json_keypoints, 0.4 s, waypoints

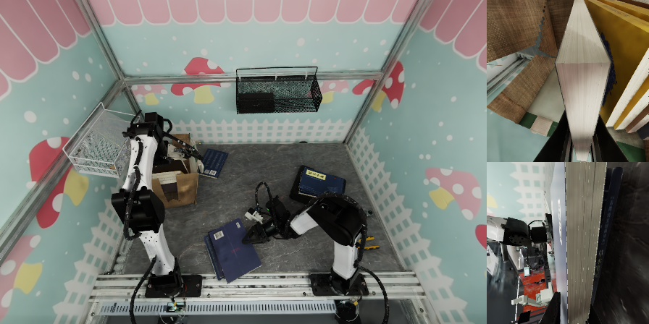R 154 36 41, -35 88 -33, 14 -30 -94, 18. L 422 378 232, 27 16 -95, -94 -16 -30, 13. Camera -129 47 890, 64 0 -77, -1 -100 0
{"right": {"points": [195.3, -69.6, 80.0, 151.1, 41.6, 58.7, 156.5, 30.2, 22.5]}, "left": {"points": [388.8, 358.0, 345.9, 406.2, 375.0, 227.3, 437.1, 380.3, 237.1]}}

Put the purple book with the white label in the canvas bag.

{"right": {"points": [193.7, -83.3, 118.5, 152.8, 24.6, 84.2, 155.2, 17.7, 65.6]}, "left": {"points": [402.5, 366.0, 307.3, 413.2, 377.1, 187.9, 432.6, 380.2, 191.6]}}
